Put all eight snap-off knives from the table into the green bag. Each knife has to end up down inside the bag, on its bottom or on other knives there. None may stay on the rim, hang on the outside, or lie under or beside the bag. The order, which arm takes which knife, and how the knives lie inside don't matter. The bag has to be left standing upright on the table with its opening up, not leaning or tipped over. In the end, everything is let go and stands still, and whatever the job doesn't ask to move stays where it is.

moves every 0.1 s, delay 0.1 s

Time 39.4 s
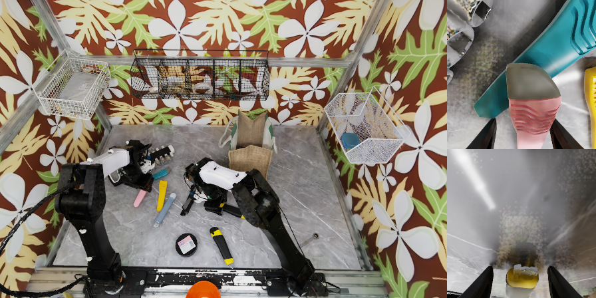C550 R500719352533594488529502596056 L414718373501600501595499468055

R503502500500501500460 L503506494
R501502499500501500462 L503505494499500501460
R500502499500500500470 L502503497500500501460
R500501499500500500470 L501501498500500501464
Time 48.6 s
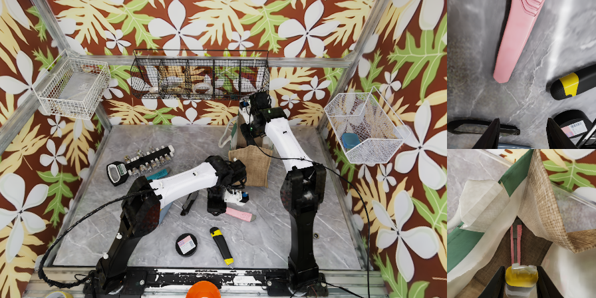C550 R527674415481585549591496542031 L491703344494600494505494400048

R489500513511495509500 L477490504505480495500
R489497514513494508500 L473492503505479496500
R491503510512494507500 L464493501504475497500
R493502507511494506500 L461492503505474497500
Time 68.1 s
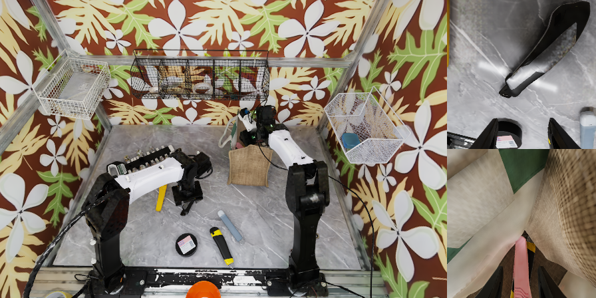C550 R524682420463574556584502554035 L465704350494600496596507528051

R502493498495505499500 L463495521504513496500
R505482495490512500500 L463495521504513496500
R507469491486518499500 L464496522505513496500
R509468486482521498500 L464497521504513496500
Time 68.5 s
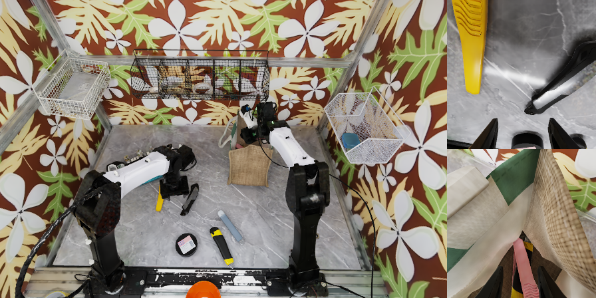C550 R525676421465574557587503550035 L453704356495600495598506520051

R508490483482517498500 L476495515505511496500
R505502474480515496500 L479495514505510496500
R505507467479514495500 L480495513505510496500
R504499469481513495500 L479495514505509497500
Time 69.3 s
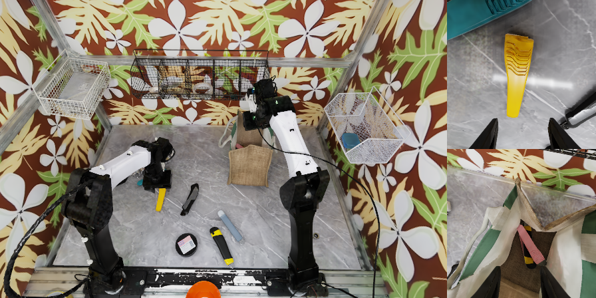C550 R527656411479583551596508526040 L437705364497600496600503507051

R498479456495503493500 L496496507504504497500
R499484463496502494500 L500496506504503497500
R498481461498501494500 L501496506504502497500
R498482459498500494500 L501496506504502497500
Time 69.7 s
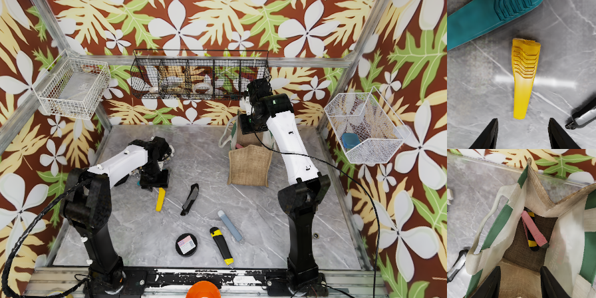C550 R524650401483586548597505525040 L435705365497600496600503504051

R495487453497499492505 L501496506504501497500
R492490450497497492505 L501496505504501497500
R491497450496496491505 L501496503503500498500
R492502451496496490500 L502496500
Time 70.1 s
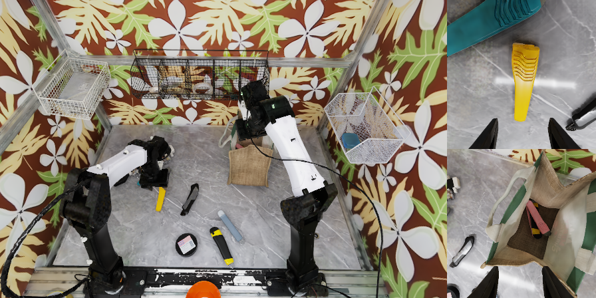C550 R521646391485587547596501528045 L435705366498600498600502503051

R493509454495497490500 L501498498
R493515455494497489500 L501500498
R493521460493496489500 L501501498
R493525463492496489500
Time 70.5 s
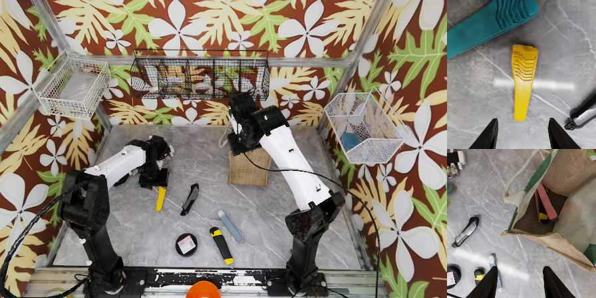C550 R514648375489590541593495536047 L435704366499600500600501503051

R494530467491496489505
R495533469491496489505
R495534472490496490505
R495534474490496491500
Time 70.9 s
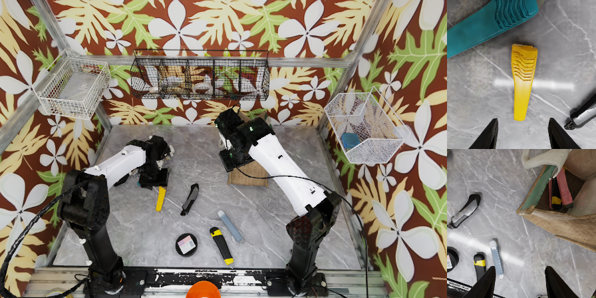C550 R510659365494595530590491543051 L435704366499600500600501503051

R494534478491496492500
R493538478490496493500
R492540479488496493500
R492543480487496494500
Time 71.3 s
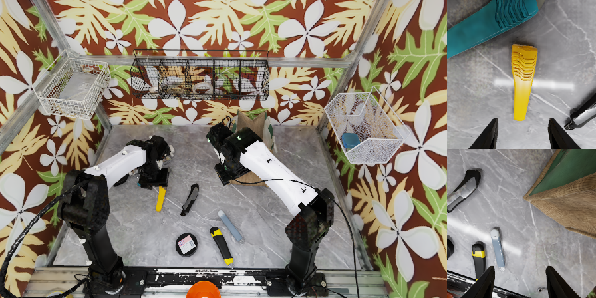C550 R508669359499598521587490549053 L435704366499600500600501503051

R492546481486497494500
R493551480485497493500
R493551480484497493500
R494548480485497494500
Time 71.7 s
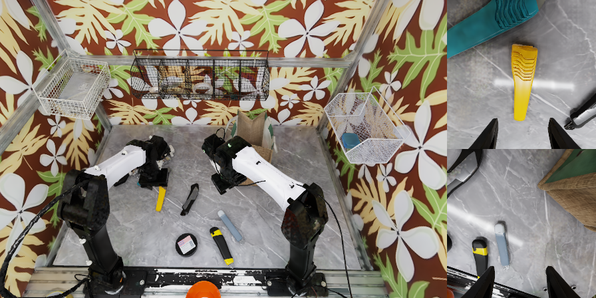C550 R505682355502600509585494553053 L435704366499600500600501503051

R496536483488497495500
R498532484489498495500
R498528485490498495500
R500529484490498495500
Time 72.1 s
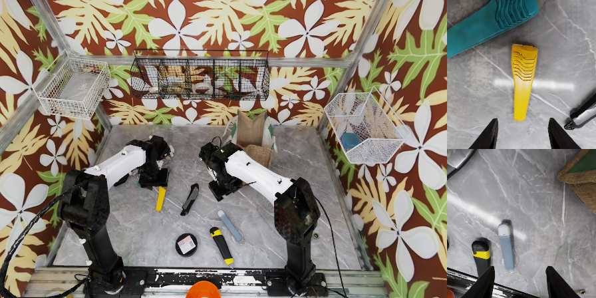C550 R503691352503600500584497554053 L435704366499600500600501503051

R501528483490497494500
R503522485491498494500
R503519486492498495500
R504518486492498495500
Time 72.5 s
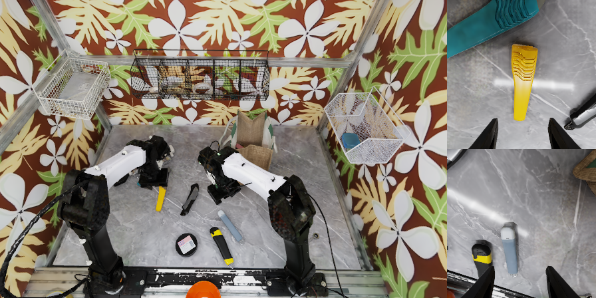C550 R501697351503600495584500554053 L435704366499600500600501503051

R505518485492497494500
R505519485492497494500
R505519485492497493500
R505519484492497493500
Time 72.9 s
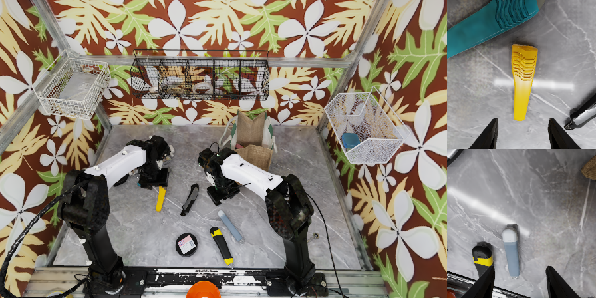C550 R501699350503600493584501555053 L435704366499600500600501503051

R505516485492497494500
R506513486493498494500
R507511487494498494500
R508510487494498494500
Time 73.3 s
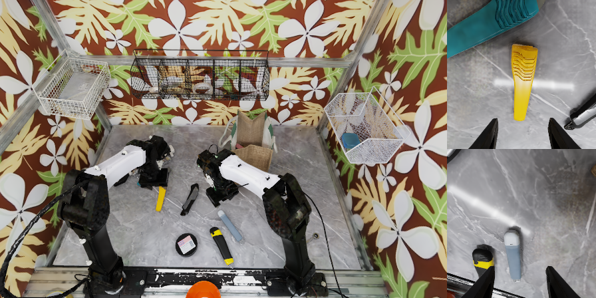C550 R500701350503600492583502555053 L435704366499600500600501503051

R508510487494498494500
R508510487494498494500
R507509488494498494500
R506505491496498495500
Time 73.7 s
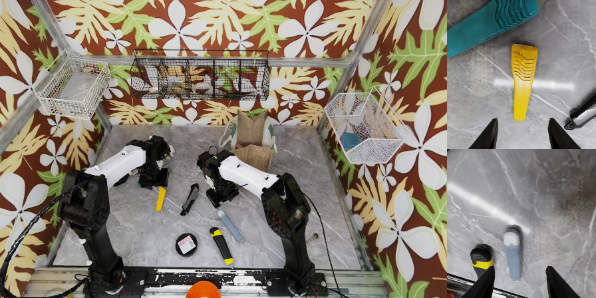C550 R501703348505599490583502556053 L435704366499600500600501503051

R504502494498499497500
R503499498
R502499500
R501498501
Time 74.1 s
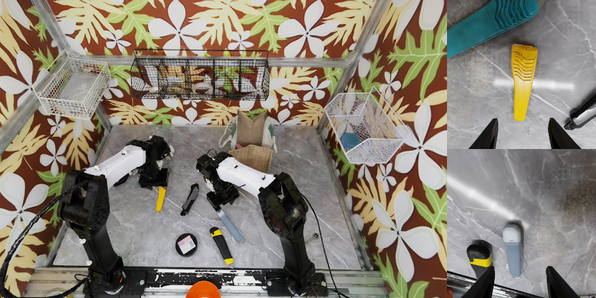C550 R502704346508599486582501557053 L435704366499600500600501503051

hold
hold
R500499501
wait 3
R500499501
R499499501
R496510499494499496500
R492521497488498491500
R490532496485498489500
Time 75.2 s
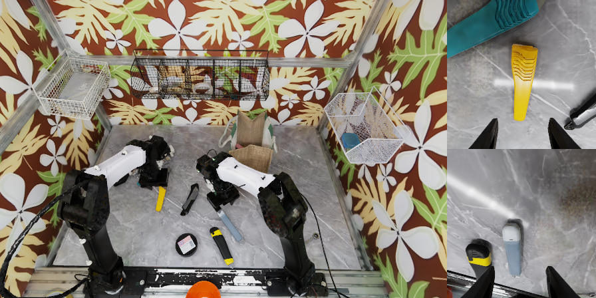C550 R501705346510598484582501557053 L435704366499600500600501503052

R491538492484497489500
R498530490488498492500 L500513500500503500500
R499520493493499497500 L499527501500506500500
R498512496497500500500 L499535501500507500500
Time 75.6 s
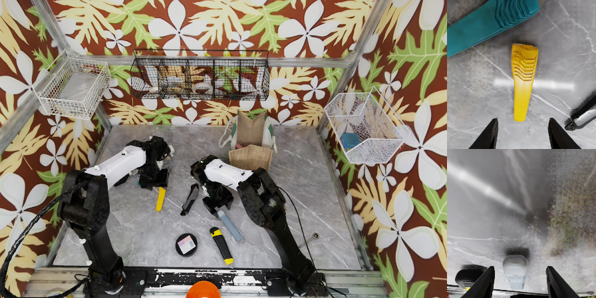C550 R500717345521594473581499559053 L434705366499600499600501503052

R498511497 L501537505501507499500
R499510497 L502530508502505499500
R499507496 L502523509503503499500
R498506497 L502516509503502499500
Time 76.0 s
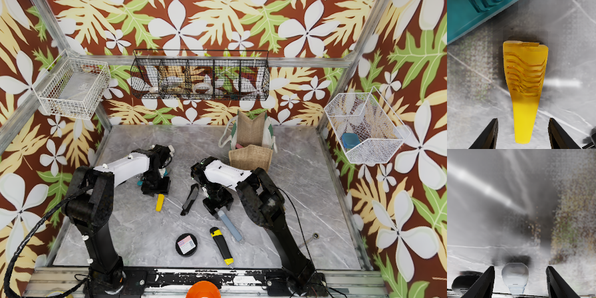C550 R500718345520594473581500559053 L434716364498600498600502498052

R499506496 L501513507
R499506496 L500509505
R499505496497500500500 L500506503
R500505496497500499460 L500505502
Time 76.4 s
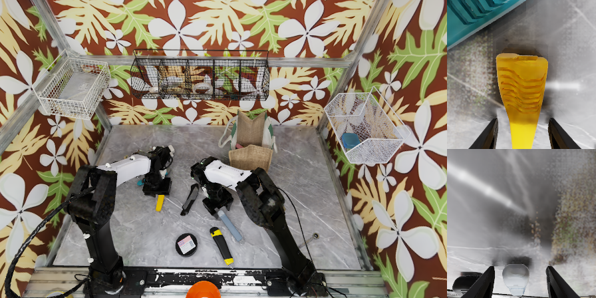C550 R499719345520594473581500559053 L435719366499600500600501497052

R500505497498500499460 L500505502
R500503498498500499465 L499504501
R501502499499500499475 L499504501
R501501500500500499474 L499504500499501500460
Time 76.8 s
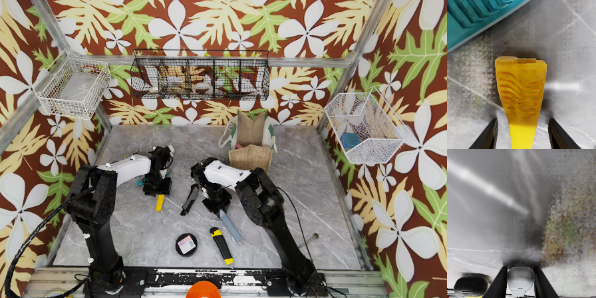C550 R499719345519594471581501558027 L435719366499600500600501497052

R501500500500500499474 L499504500499501500460
R501485500 L499503500499500500468
R501470499 L499503500499500501474
R501471500 L499503500499500501474
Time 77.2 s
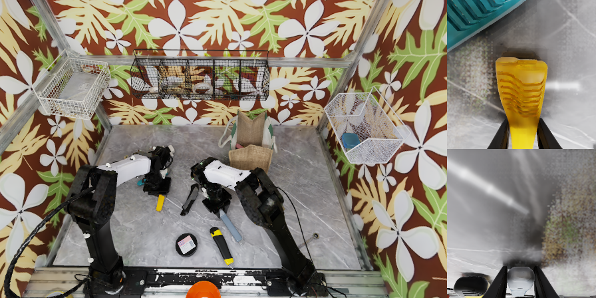C550 R499719345520593470581501558027 L435719366500600500600500496027

R502460502503501502490 L498502500499500501474
R505453502507501505490 L499502500
R505441504510502508490 L499501500
R504442505511502508490
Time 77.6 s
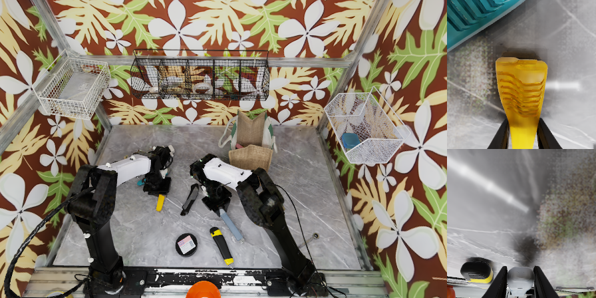C550 R499715344521593469581501559027 L435719366500600500600500496027

R508433510515503510490 L498487500
R511428514518505512490 L498472500
R513420521523507514490 L502450500500502500490
R515413526526508516490 L507430500502505500490
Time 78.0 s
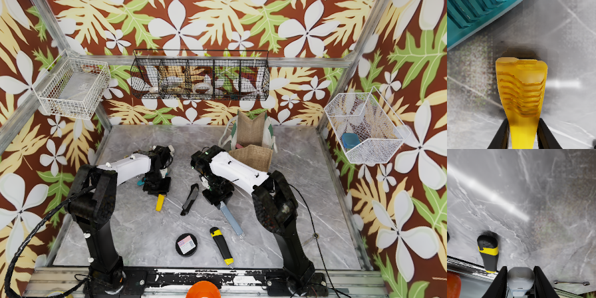C550 R499697346510598481581502558027 L435717366500600498600500496027

R512434521521507512490 L506440498502504500490
R511436523521507512490 L514442490502511500490
R512435524521508512490 L523448483501518500490
R512431527522509514490 L527456482501521501490
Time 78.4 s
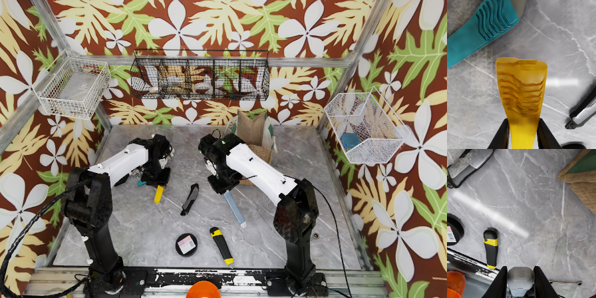C550 R502680352499600499584501555027 L438703368500600499599500490027

R513427527524509515490 L526462486502521500490
R513429523523508514490 L522468487503518500490
R510446516518506511490 L513474491503513500490
R510448518517506511490 L514477492503513499490
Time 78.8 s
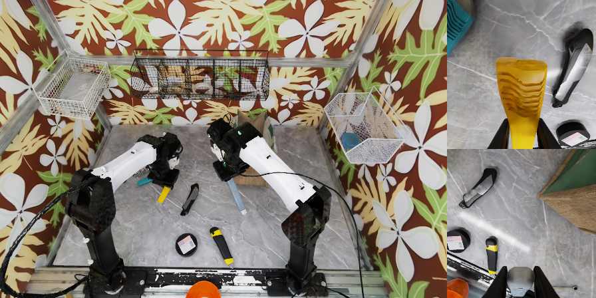C550 R504666358491599513586501550027 L446698364499600498596500471027

R511445519518507512490 L517478493504514499490
R511436523521508514490 L522478494505516499490
R510443518519506512490 L518479495505513499490
R510441517519506512490 L517482495504513499490
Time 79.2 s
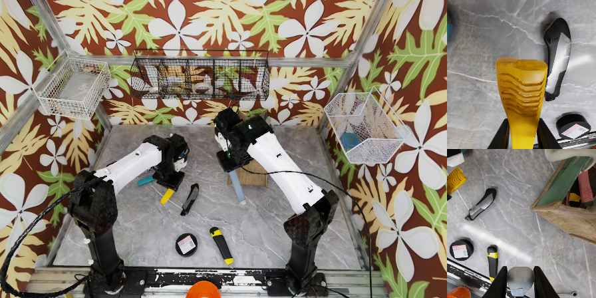C550 R506656364484596525589503546027 L452696361499600498590500456027

R511439518520506513490 L517484495504514500490
R512433522522507515490 L521485495504516500490
R511445517519506513490 L518486496503513500490
R510443517519506513490 L518489496503513500490
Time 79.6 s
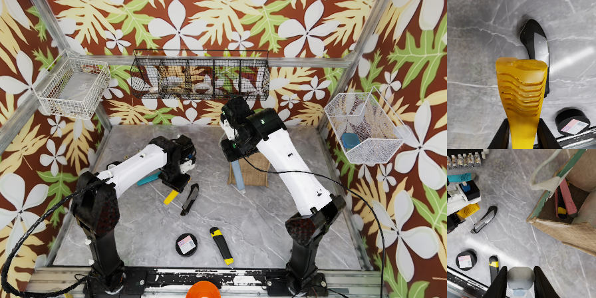C550 R508645369479591536590504543027 L457694359500600499583500444027

R509439519521505515490 L518491495502514500490
R510430523524506517490 L522491494503517500490
R511431528524506517490 L526491493503519499490
R510431529524506517490 L527491494503519499490
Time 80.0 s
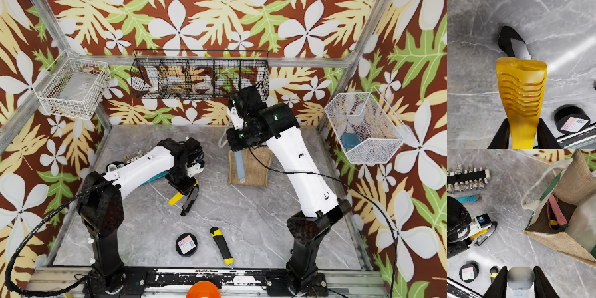C550 R511635373474584547592507539027 L463695357499600499574500433027

R508433531525505517490 L526491495503518499490
R508441536524504516490 L528492495503520499490
R508446540524504515490 L531493494503522499490
R506451536522503513490 L525492495503518499490
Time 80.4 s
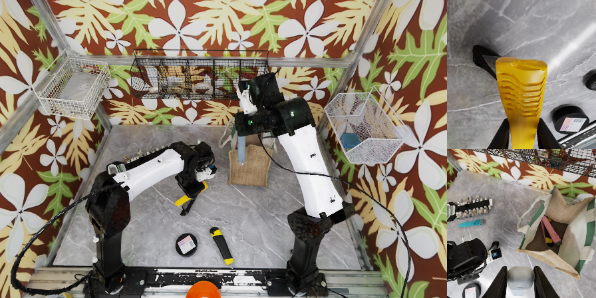C550 R515623381468573561593511535027 L471696355499600499559500419027

R505455539522502511490 L528493495503520499490
R505458542522502509490 L531493494503522499490
R508466546521503507490 L537494494503525499490
R510474547519503505490 L540496492502527499490
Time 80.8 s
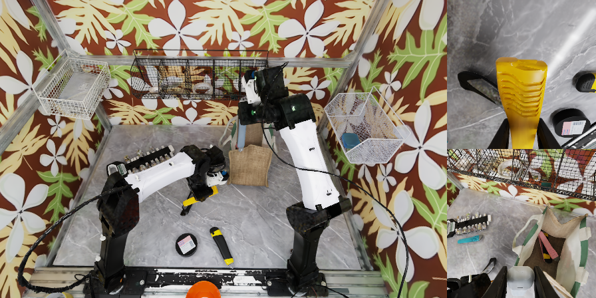C550 R517620392467565568593513533027 L480698353500600500541500409027

R510479540516502504490 L539497492501527500490
R509483534514502502490 L538498493500527500490
R506480523512501503490 L537499492500528500490
R504475514512500503490 L536499491500528500490
